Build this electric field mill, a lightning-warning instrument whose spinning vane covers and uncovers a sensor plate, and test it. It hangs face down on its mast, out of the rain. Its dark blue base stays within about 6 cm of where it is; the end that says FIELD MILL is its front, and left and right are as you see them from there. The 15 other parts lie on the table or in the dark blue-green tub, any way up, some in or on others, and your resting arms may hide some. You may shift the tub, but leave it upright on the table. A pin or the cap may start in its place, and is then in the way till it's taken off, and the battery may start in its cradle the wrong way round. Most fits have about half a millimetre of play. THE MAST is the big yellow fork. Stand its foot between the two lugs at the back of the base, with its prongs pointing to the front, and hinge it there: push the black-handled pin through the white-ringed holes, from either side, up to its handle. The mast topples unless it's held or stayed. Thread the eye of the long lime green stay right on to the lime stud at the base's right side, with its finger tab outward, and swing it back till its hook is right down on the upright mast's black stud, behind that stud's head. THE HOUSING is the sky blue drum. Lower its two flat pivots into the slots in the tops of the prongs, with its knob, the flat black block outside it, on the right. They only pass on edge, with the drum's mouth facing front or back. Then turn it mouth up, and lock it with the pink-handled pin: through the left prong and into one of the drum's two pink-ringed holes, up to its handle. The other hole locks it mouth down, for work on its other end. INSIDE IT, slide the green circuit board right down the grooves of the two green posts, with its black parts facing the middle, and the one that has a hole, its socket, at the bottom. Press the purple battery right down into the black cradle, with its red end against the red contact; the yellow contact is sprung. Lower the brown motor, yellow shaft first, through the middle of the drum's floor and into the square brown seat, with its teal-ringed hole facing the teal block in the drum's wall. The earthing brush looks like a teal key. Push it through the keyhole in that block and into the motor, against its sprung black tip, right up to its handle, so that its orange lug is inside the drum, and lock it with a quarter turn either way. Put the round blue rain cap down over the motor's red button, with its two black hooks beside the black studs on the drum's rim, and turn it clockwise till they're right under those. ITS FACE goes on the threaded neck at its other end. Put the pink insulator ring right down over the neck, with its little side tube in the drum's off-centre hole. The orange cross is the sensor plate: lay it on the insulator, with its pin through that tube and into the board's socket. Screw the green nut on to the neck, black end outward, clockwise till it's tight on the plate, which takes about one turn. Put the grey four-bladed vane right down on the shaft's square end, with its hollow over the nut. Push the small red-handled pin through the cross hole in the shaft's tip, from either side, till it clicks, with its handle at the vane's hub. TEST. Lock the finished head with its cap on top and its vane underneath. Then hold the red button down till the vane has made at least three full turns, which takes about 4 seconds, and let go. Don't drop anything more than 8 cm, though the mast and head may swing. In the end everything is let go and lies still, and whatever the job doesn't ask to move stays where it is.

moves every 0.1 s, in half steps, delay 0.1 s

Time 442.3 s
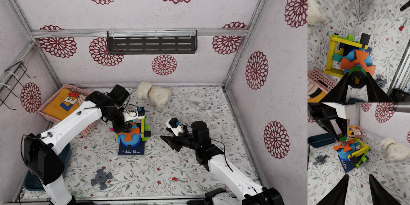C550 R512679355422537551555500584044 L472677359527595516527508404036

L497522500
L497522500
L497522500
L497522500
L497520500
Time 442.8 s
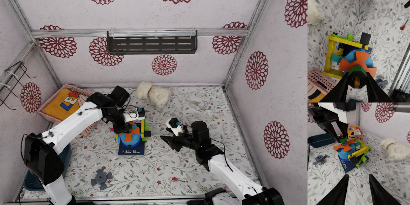C550 R512679355422537551555500584044 L472679359527595515527507404036

L499518501
L499518501
L497520500
L497520500
L497520500
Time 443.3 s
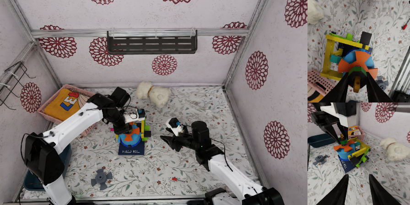C550 R512679355422537551555500584044 L471681359526595515528508404036

L500516500
L500500500
hold
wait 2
L499502499499500501517
L496502498499500501517
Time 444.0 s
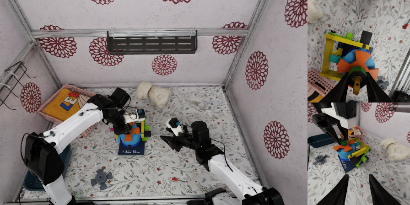C550 R512679355422537551555500584044 L471682359526595515528508404039

L494502494497502514515
L496500490494504525500
L493502490491506537500
L490514484485506542500
L486522483485506542500
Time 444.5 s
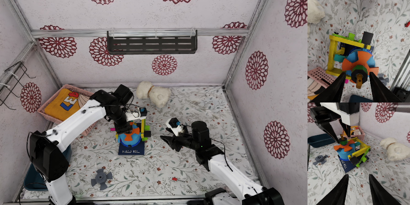C550 R512679355422537551555500584044 L473678361517597515525510404053

L486520486486504538500
L489516488489504532500
L489514488488460517500
L488516487487414507500
L488516487486376497500
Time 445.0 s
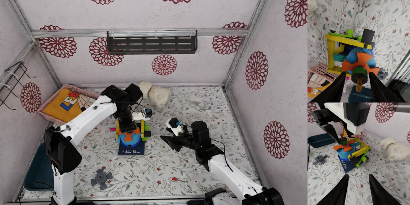C550 R512679355422537551555500584044 L473679361504599511533509406053

L492516491487358493500
L496514493489348491500
L496514493489344491500
L497514494487340490500
L497516494489340488500
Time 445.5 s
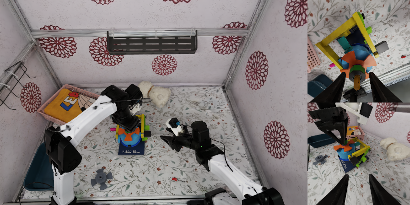C550 R512679355422537551555500584044 L473678361503599510593500464053

L497518494489338488500
L499518493489338488500
L497518494489338488500
L497518494489338488500
L497518494489340488500
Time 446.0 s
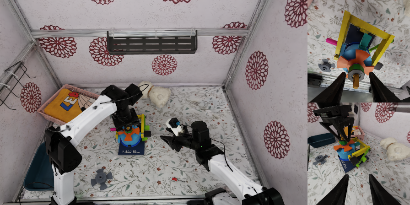C550 R512679355422537551555500584044 L472678362505599509583491555053

L497518494489340488500
L497518494489382494500
L496518493490424498500
L496518493491460503500
L496518493493478504500
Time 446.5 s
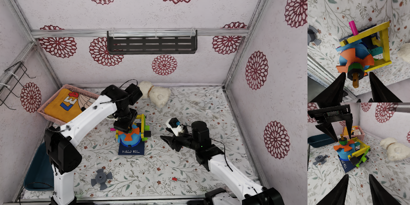C550 R512679355422537551555500584044 L471678363506599510532489594053

L496518493494488506500
L496518493494492506500
L496518493494496506500
L496516493496498507500
L496512493496500507500
